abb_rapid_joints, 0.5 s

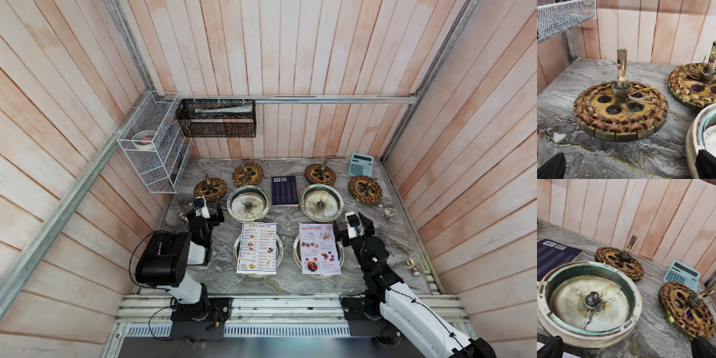R joints 22 34 5 21 15 -15, 274 -244 161, 98 10 -15, 15 -94 30, 90. L joints 0 91 14 67 -7 -4, 373 324 106, 97 12 -19, 13 -99 4, 90. Camera -138 49 907, 64 1 -77, 0 -100 -2
T_ROB_R: MoveAbsJ [21.6,34.1,5.0,20.8,15.3,-15.4], vmax, fine, tool0;
T_ROB_R: g_MoveTo 90.2;
T_ROB_L: MoveAbsJ [-0.1,91.1,13.5,67.1,-7.4,-3.8], vmax, fine, tool0;
T_ROB_L: g_MoveTo 90.2;

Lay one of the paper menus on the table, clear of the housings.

T_ROB_R: MoveAbsJ [54.8,25.9,9.6,-3.0,44.7,-20.4], vmax, fine, tool0;
T_ROB_R: g_MoveTo 70.3;
